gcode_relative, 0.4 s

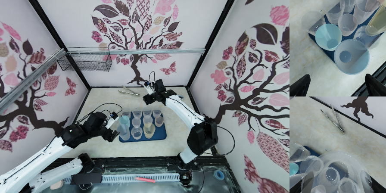R 413 -97 225, 57 40 -72, 58 -82 0, 82. L 184 140 192, 42 -37 -83, -67 -74 0, 89. Camera -61 -59 800, 64 -1 -77, -2 -100 0

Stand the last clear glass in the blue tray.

T1 G91 G1 X-42.8 Y-36.7 Z12.2 A0.0 B0.0 C1.0 S58.8
T2 G91 G1 X7.6 Y17.1 Z8.8 A-0.2 B0.3 C1.2 S90.4
